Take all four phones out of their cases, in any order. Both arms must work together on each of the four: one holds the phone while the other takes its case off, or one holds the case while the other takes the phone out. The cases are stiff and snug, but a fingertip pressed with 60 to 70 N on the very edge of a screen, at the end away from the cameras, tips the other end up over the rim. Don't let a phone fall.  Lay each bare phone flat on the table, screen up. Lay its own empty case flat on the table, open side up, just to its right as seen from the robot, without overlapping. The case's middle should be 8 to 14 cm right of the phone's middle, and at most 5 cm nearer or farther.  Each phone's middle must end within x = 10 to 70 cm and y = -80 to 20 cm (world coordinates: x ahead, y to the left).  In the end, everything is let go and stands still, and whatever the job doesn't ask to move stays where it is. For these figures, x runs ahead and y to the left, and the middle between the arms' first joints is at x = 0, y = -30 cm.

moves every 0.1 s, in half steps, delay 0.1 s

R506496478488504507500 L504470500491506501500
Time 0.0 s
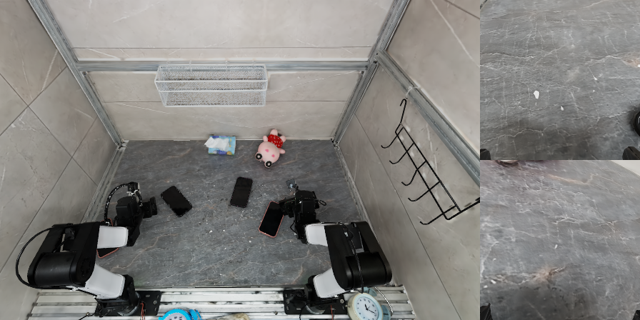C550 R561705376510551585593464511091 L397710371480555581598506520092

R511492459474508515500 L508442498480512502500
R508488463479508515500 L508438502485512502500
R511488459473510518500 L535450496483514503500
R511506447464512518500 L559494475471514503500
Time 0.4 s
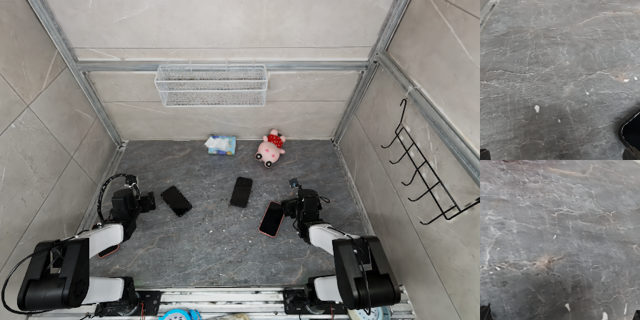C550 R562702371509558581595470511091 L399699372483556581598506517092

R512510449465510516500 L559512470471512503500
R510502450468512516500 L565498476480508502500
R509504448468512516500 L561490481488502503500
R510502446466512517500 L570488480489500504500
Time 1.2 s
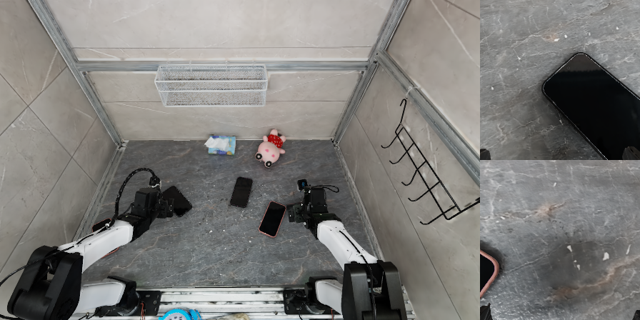C550 R565702360508578562598484508091 L420702365492571570599510501092

R505492460478510510500 L551484491
R504496456477510511500 L544494488492496502500
R507498452472512512500 L547498486490496503500
R511492447469516514500 L567496484490498503500
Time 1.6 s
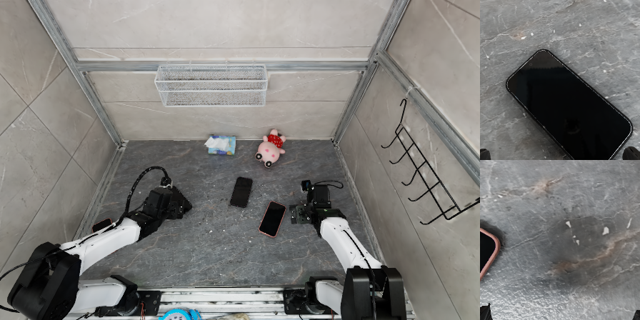C550 R566701355507585553599489505091 L432701363495573568600509497092

R506492459477512511500 L550492490495498503500
R505496453474512511500 L544494488493496504500
R505500446471512510500 L549496488491496505500
R508494442468514512500 L568496486491498505500
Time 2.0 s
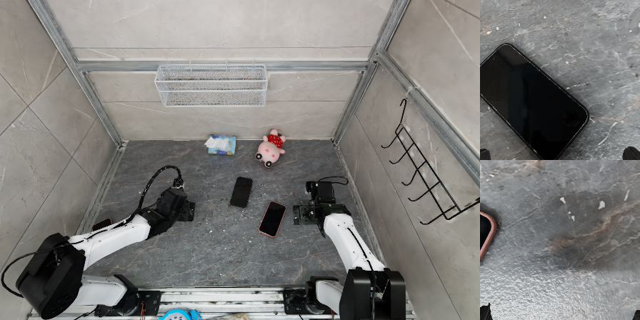C550 R568699350506591542600494499091 L444701360497577564599510492092

R504496456476512510500 L549494488493498504500
R504498451471512510500 L543496486493496504500
R503502445467512510500 L546496484491496505500
R507498440464516510500 L565498485491500505500
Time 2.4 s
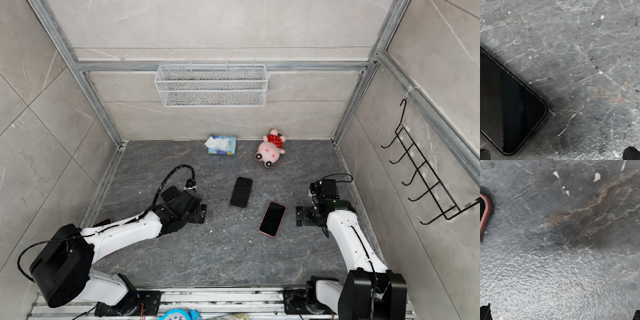C550 R570697345504595532600497494091 L455701358500580561599509489092

R504498451472512507500 L550498487493500504500
R503498445470512508500 L545498485493498504500
R503498442467514508500 L549498485491500505500
R508496438464516510500 L567496484491502505500
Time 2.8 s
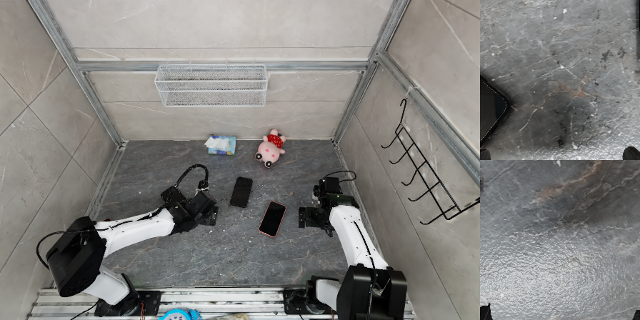C550 R571696341504597522599499489091 L465701355502582558599508485092

R504498447470512508500 L549498485494502506500
R498500457476508507500 L546500484494500506500
R493500469484504505500 L550502482491500505500
R493500476487502505500 L568500481491504505500
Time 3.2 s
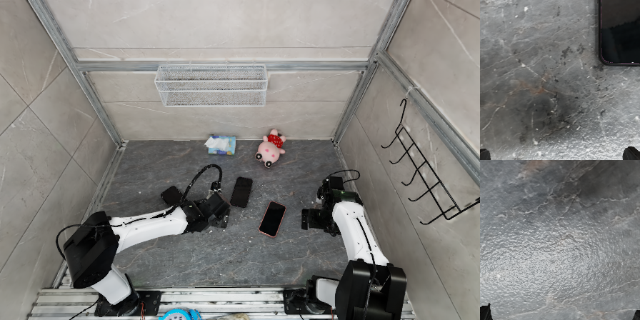C550 R572696336502599512599500484091 L477701353504584554598507481092

R495500480490502503500 L550500482493504504500
R494500482490502503500 L547502482491504505500
R496500486492502502500 L553504480489504504500
R498500489494502501500 L573504478489506504500
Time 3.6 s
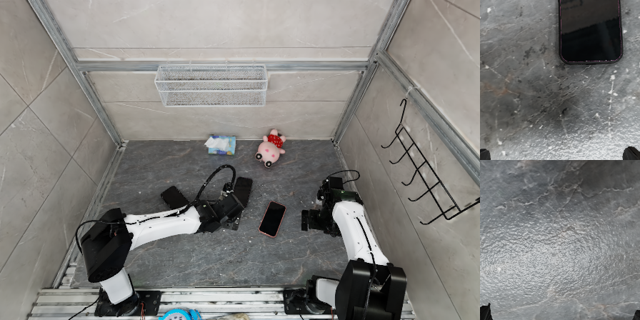C550 R572696334501600510599500483091 L486700351507585552597507477092

R499500494 L552504479489504504500
L549506473489506504500
L551506477487504505500
L569506476487506505500
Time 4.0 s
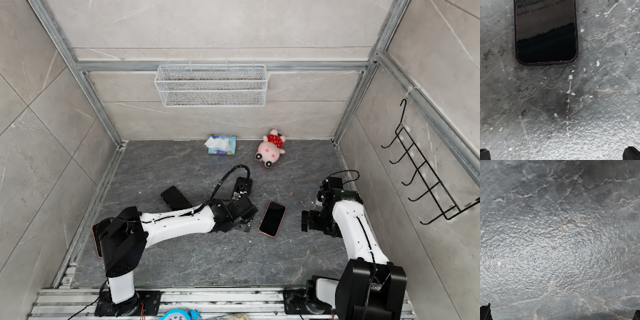C550 R571696333501600507598500483091 L498700349510587549596505473092

L551508477490506506500
L548510472490508506500
L549508473488506507500
L563506477489506504500
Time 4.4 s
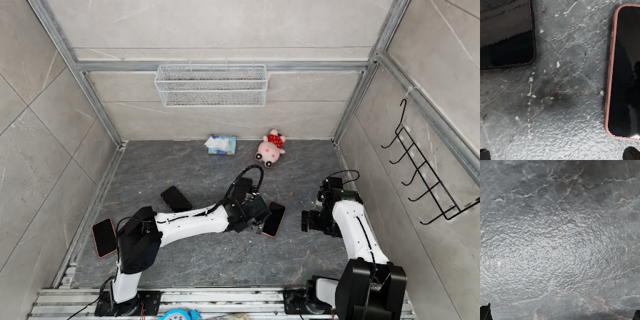C550 R571696333501600507598500482091 L510700347512589545595503468092

L550508478489506504500
L533512474490506506500
L526510478491504508500
L528508484492504507500
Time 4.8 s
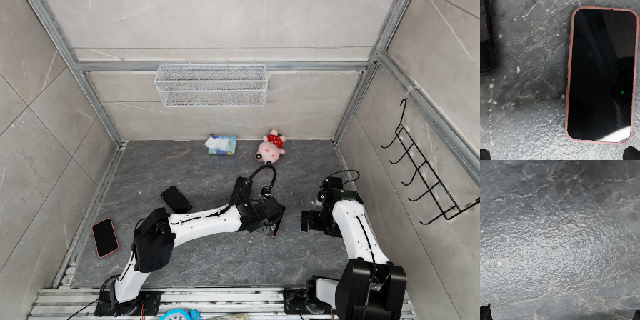C550 R571696333501600507598500482091 L519700345515590541594500465092

L527508482492504507500
L518510483492504507500
L512510484493502509500
L508510486495502507500
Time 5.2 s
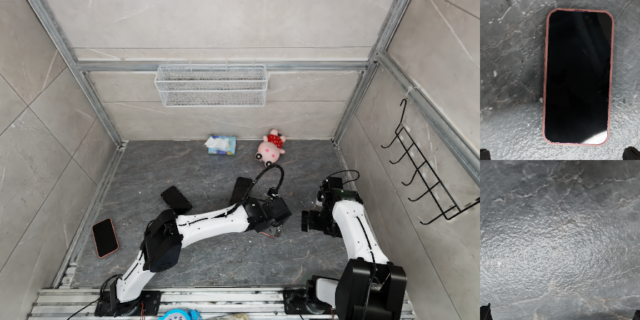C550 R571696333501600507598500482091 L525700343517591539593499463092

L508508486495502507500
L508508486495502507500
L509508488494502506500
L503510489495500507500
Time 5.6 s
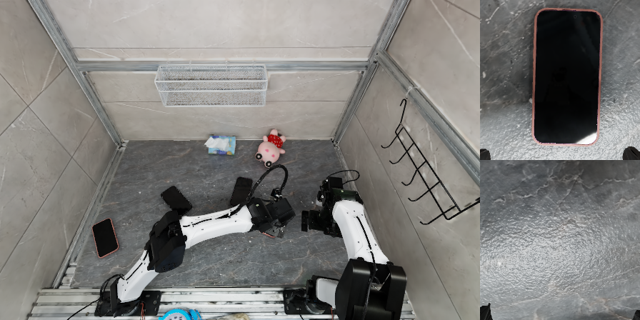C550 R571696333501600508598500482091 L528700343517591538592499461092

L497510490495500507500
L492510491497500506500
L492508491497500506500
L492508491497500506500
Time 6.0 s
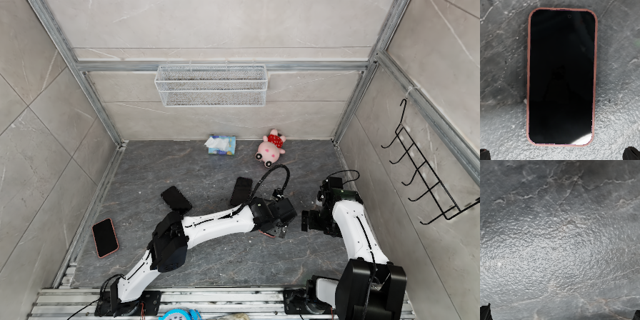C550 R572696333501600508598500482091 L528700343517591537592499461092

L492508491497500506500
L493508492
L497506495
hold
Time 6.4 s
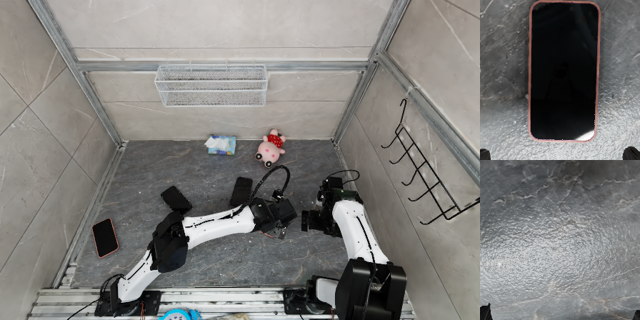C550 R572696333501600508598500482091 L527701342515592536592501461092

hold
hold
hold
L513516522502502499500
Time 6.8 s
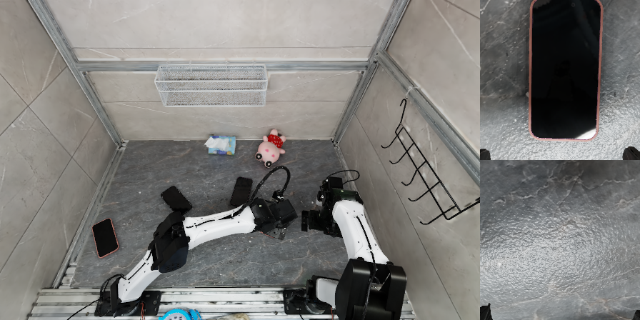C550 R572696333501600508598500482091 L527701341514592536592501461092

L526534540502506499500
L530544547502506499500
L525548546500508500500
L517538545502506499500
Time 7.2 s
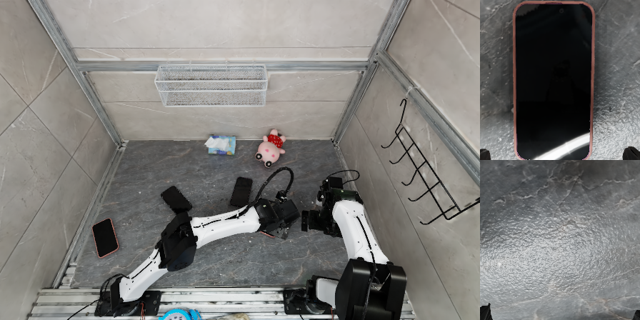C550 R572696333501600508598500482091 L531707344514592535592501460092

L518526543502506496500
L518516536504506495500
L516514528504504495500
L511514523504504495500
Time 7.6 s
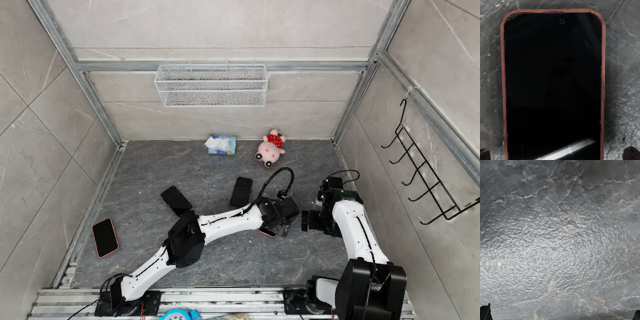C550 R572696333501600508598500482091 L533713349514593535591502458092

L509514523
L510514524
L505518525
L504522523
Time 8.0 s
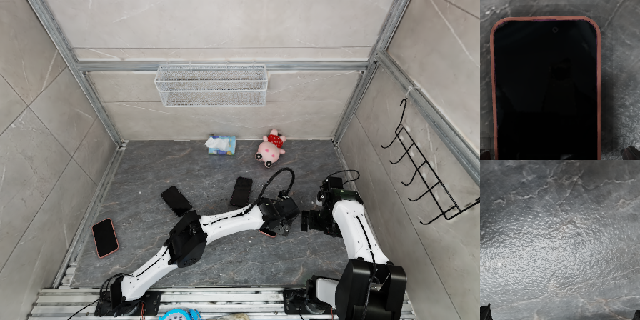C550 R572696333501600508598500482091 L534715350515592535591501458092

L504516523
L505506520
L504502519
L503502517
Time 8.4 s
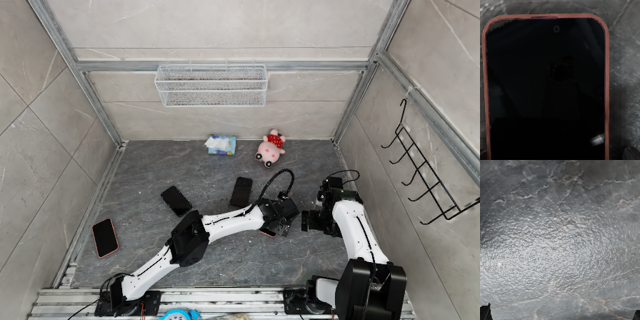C550 R572696333501600508598500482091 L534717350515592535591501458092

L503502517
L502502515
L502500515
L501500513
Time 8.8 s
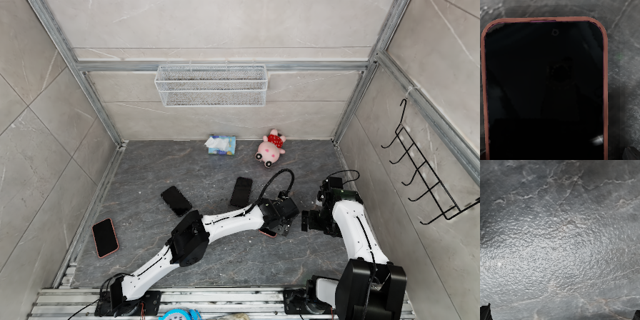C550 R572696333501600508598500482091 L534717351516592535590501457092

L501500509
L500502504
hold
hold
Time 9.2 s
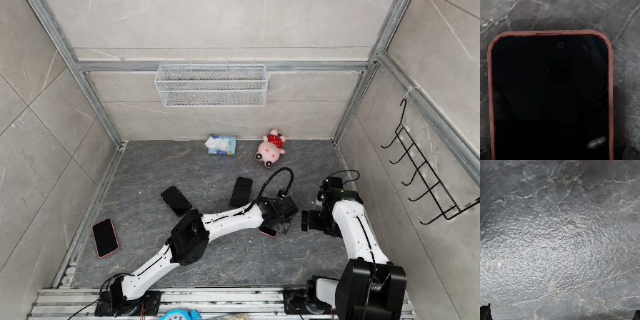C550 R572696333501600508598500482091 L535717353517592536590500457092

hold
L498502497
L498502497498500501463
L498502497498500501463
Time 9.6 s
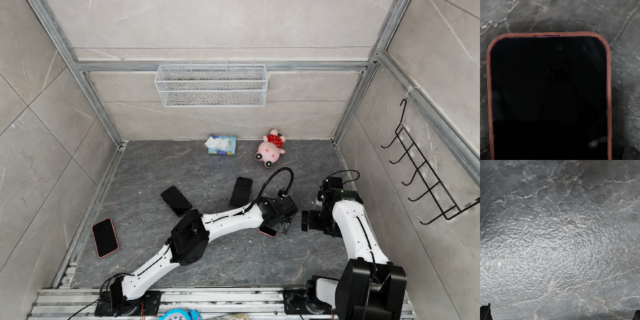C550 R572696333501600508598500482091 L535717353517592536590500457084

L499502498498500501481
L501502497498500501482
L501502497498500501482
L501502497498500501482
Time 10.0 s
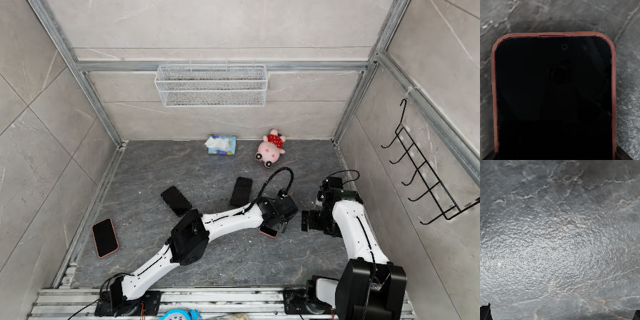C550 R572696333501600508598500482091 L535717353517592536590500457075

L491474493498502501490
L482446490498506501490
L458434480496516505490
L433424469494524506490
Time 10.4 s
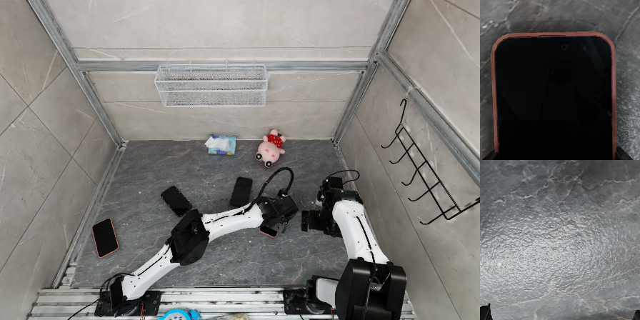C550 R572696333501600508598500482091 L534717353517592536590501456074

L412426461494532506490
L413430465498536501490
L429436477503536494490
L439440482505538488490
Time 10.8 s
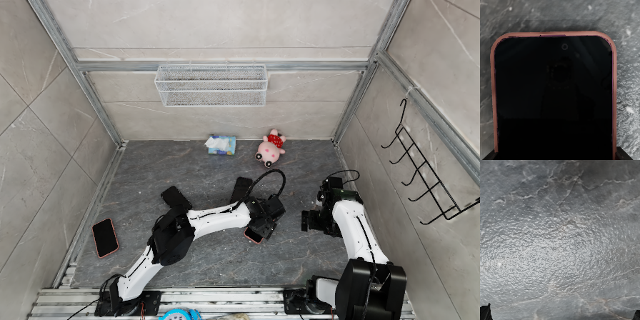C550 R572696333501600508598500482091 L516714344512596524581505442074

L443442482505540485490
L445444481507540484490
L442444480507540484490
L444448479509542483490
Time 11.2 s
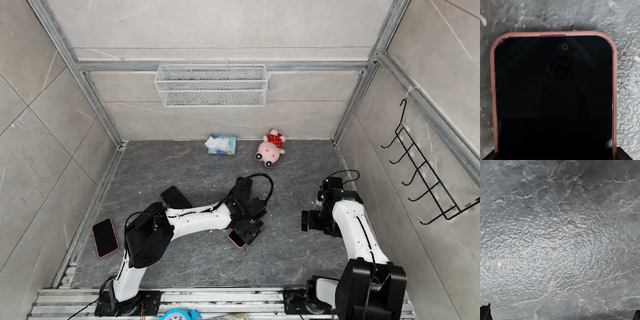C550 R572696333501600508598500482091 L503713339515597518570503428074

L445450481509542483490
L442454480509542483490
L441456479507542484490
L440460477507542484490
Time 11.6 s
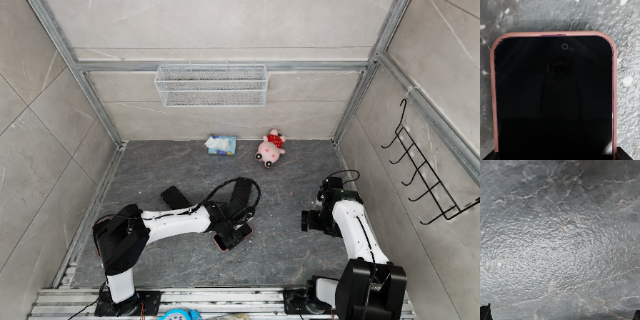C550 R572696333501600508598500482091 L491712335519597514557501418074

L439464475506542483490
L438466474506542483490
L439470471506544483490
L439472471508544482490
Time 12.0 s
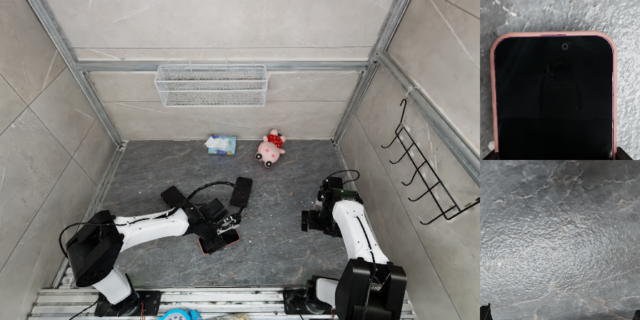C550 R572696333501600508598500482091 L478711330523597508542498409074

L437474467508546482490
L436476466506546483490
L435478464507546484490
L432482459505546485490
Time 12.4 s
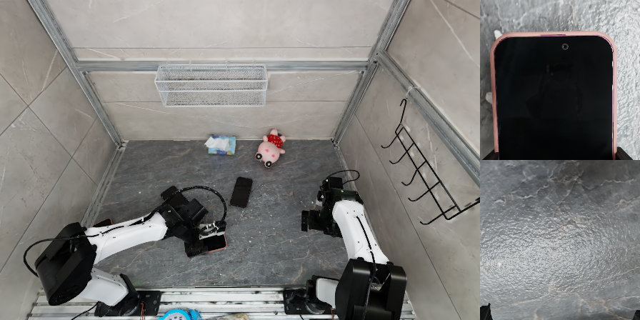C550 R572696333501600508598500482091 L466709326528596504525497403074

L428488452504546486490
L425490451501548486490
L426492448501548486490
L430492448500548484490
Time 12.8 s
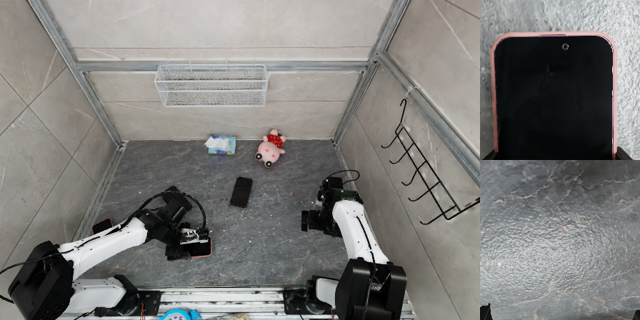C550 R572696333501600508598500482091 L453709322532595500508497400074

L458492453501538486490
L469500455499536487490
L476506459499532487490
L479508464499526487490
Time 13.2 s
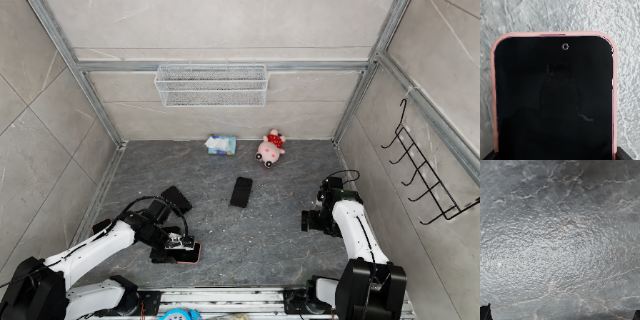C550 R572696333501600508598500482091 L443710318535594495491498400074

L487514470500518488490
L502514476500514488490
L508516482500510488490
L512510488500506488490
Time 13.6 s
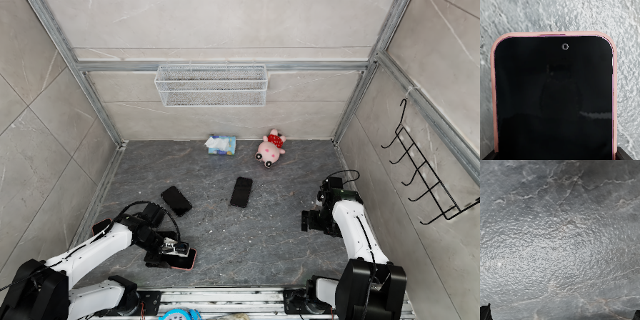C550 R572696334501600508598500482091 L440713315535593492485497401074

L512510493500504488490
L512510493498502489490
L511512491498502489490
L510514489498500489490
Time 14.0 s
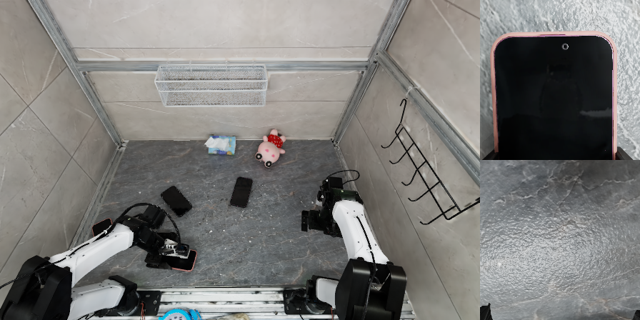C550 R572696334501600508598500482091 L440715315535593492483498401074

L510512489498500489490
L510506489498500489490
L511500491498500489490
L511496491498500489490
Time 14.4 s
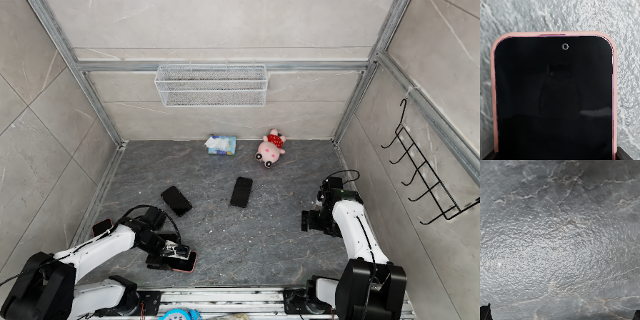C550 R572696333501600508598500482091 L440717315535593492483498401074

L510496489498500489490
L509496488497500490490
L509496488497500490490
L507496489498500492490
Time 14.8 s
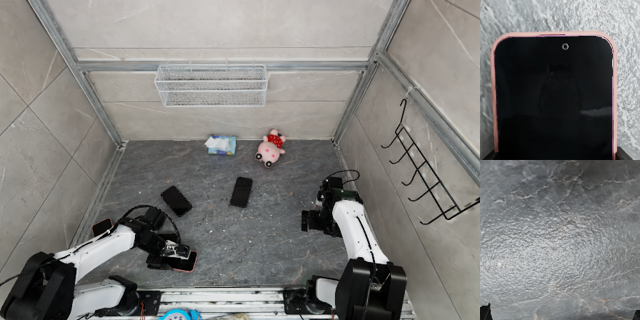C550 R572696333501600508598500482091 L441717315537593492484498401074

L505496493499502494490
L504496495
hold
hold
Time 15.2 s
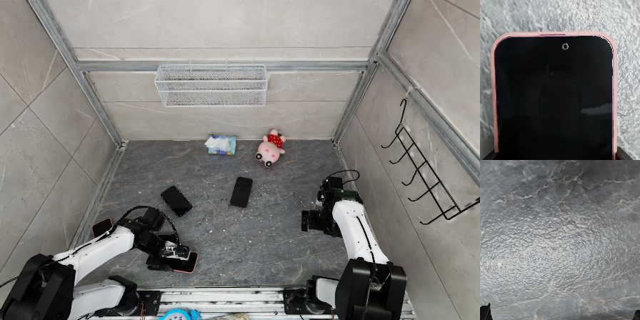C550 R572696333501600508598500482091 L442717314539591491483498401074

hold
hold
L498504501
L498508501
L498510501
L497514499
L497516499
L500500500
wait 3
L501500502500500500519
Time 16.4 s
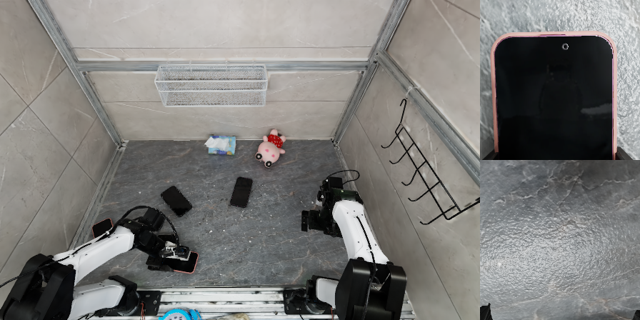C550 R572696334501600508598500482091 L442717314540591491483498402074

L501500502500500500519
L501500502500500500515
hold
hold
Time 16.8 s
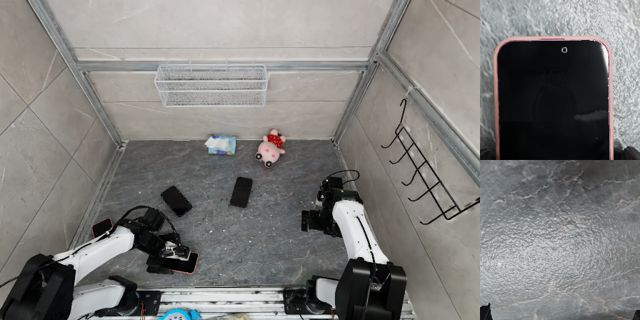C550 R572696334501600508598500482091 L442717314540591491483498402091

hold
R471504494500488500494 L498488501
R442506488499476498494 L498474501
R425508483499470498500 L498464504
R421510476496472498500 L497460502
R425510474496474498500 L494462497498496501500
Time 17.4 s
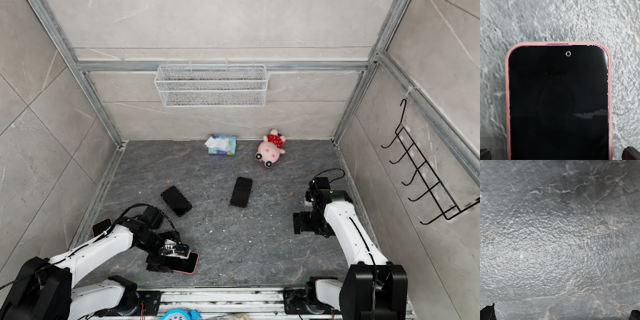C550 R562696333500600508600501497086 L442713315541591492483499402091

R429512474495476496500 L493466492497496502500
R430512471497476495500 L490472494492486502500
R430514471497476495500 L486478496488478503500
R434516474497478495500 L486484499486474504500
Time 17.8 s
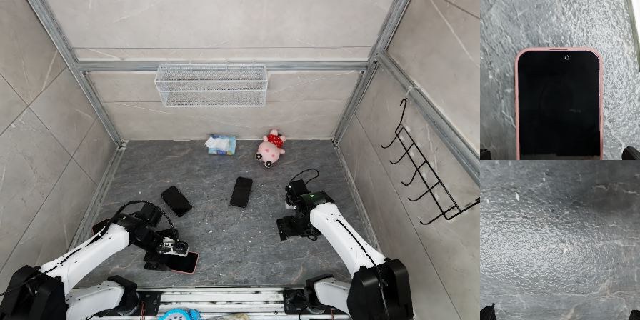C550 R548696330499600507599500516086 L442709315541591492485498401091

R433516477494478494500 L484488500485470502500
R429516481497476495500 L484490500484466500500
R429512486500476496500 L484492500484466500500
R424504493503476498500 L485494502482464501460
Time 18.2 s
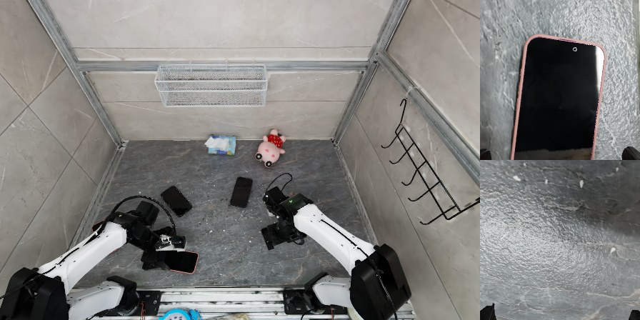C550 R535700324501600503593498536086 L439707315541591491501490401091

R419502496504476500500 L485494502482464501460
R424502496503476498500 L486494504484464500460
R422504493502474499500 L486496504482464501460
R420504494502472499500 L487498501481464499470
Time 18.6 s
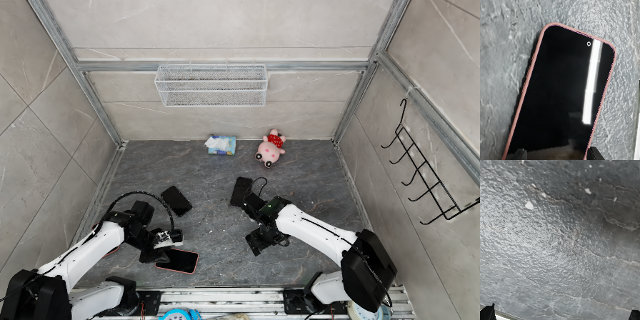C550 R523700323501600502587498549086 L437707315542591491516483403033

R422504493502472499500 L487500501481464499489
R421506491503472501500 L487500501481464499500
R420506489503470501500 L487500501479464500500
R422504490500470500500 L486500499479466500500
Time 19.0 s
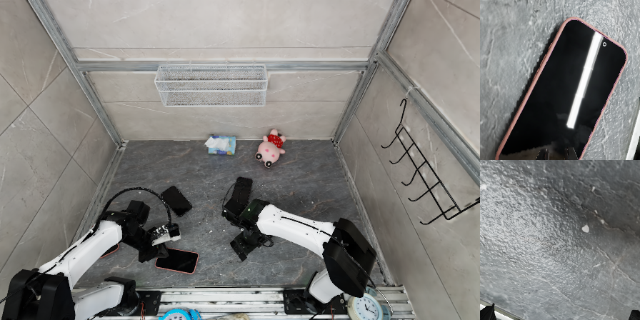C550 R509702320501600502577498564086 L434707316543590491534475409013

R418504490500468500500 L486500499479464500500
R417506488500466500500 L484498500480464502500
R423506483500466500500 L487498501480466502500
R422508481499464498500 L487500501479466500500
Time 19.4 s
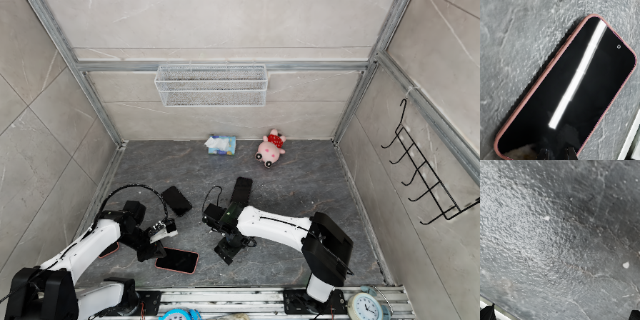C550 R495703318501600502565498576086 L432708316544589491549468419013

R420506482497462499500 L485500502479464500500
R424506484497464499500 L484500500479464500500
R426508481496462498500 L484498500479464500500
R429510477495462496500 L484498500478462501500
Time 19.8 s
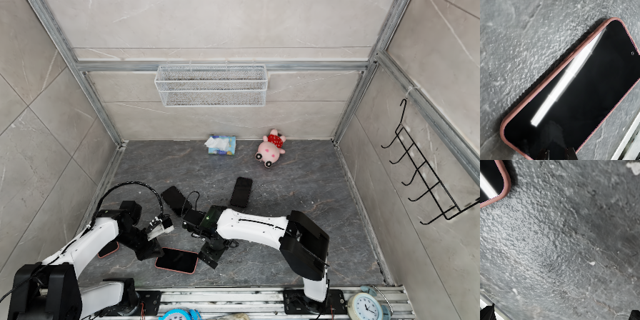C550 R482704317499600503553498585086 L430708316545589490560462430013

R440510477495466496500 L486498499480466502500
R447514477495470496500 L484500500478462501500
R457516479497472495500 L483500498475460501500
R470512485497480495500 L486500499479468500500
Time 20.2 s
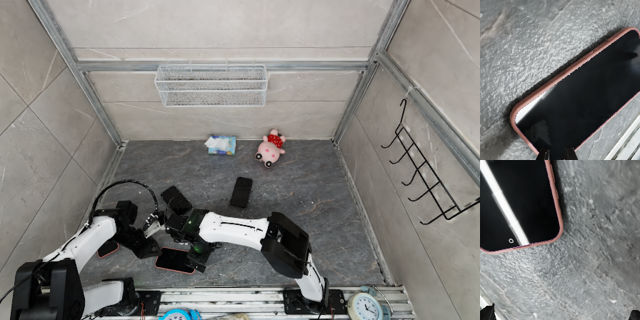C550 R469706315498600502537499593086 L427709317546588490573456448013

R473514486497480495500 L487502498479468500500
R478514485497482495500 L487504498479468500500
R474514487496482498500 L487506498479468500500
R485512486498486497500 L489504497485476502500
